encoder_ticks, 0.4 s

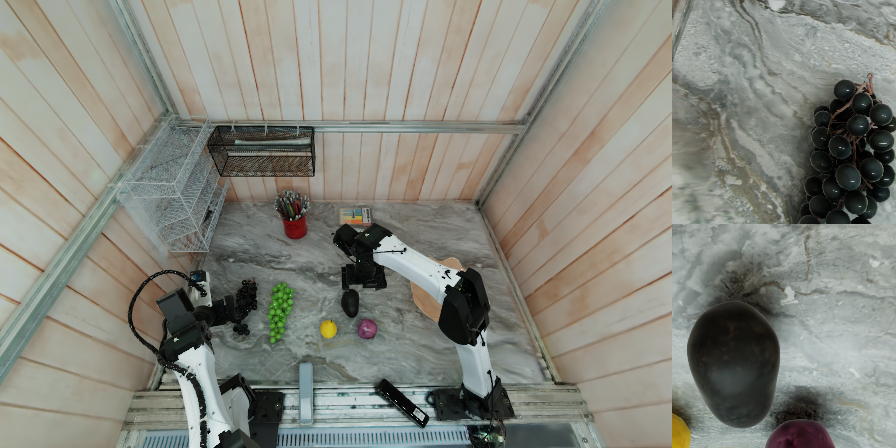R joints 43 121 110 -79 0 43, 293 -20 120, -1 0 -100, 2 -100 0, 82. L joints 34 47 34 -34 17 17, 238 404 151, 70 11 -71, 17 -99 1, 91. Camera -91 66 910, 63 -1 -78, -2 -100 0
2537,3425,3303,1150,2044,2538,82,2436,2584,2436,1657,2243,2244,91

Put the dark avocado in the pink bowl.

2562,3461,3357,1125,2048,2585,82,2436,2584,2436,1657,2243,2244,92
